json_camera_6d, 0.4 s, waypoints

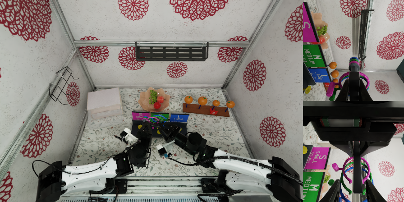R 48 133 693, -80 -46 39, -1 -64 -77, 40. L -21 120 695, 17 -76 63, 0 -64 -77, 14. Camera 894, 0 -63 -78
{"right": {"position": [0.048, 0.133, 0.693], "rotation": [-0.605, 0.618, -0.502, -0.009, -0.636, -0.771], "gripper": 0.040}, "left": {"position": [-0.021, 0.120, 0.695], "rotation": [-0.986, -0.131, 0.104, 0.003, -0.635, -0.772], "gripper": 0.014}}

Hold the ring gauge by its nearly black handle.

{"right": {"position": [0.041, 0.128, 0.692], "rotation": [-0.596, 0.625, -0.504, 0.006, -0.624, -0.781], "gripper": 0.041}, "left": {"position": [-0.021, 0.120, 0.694], "rotation": [-0.985, -0.131, 0.113, -0.005, -0.632, -0.775], "gripper": 0.000}}
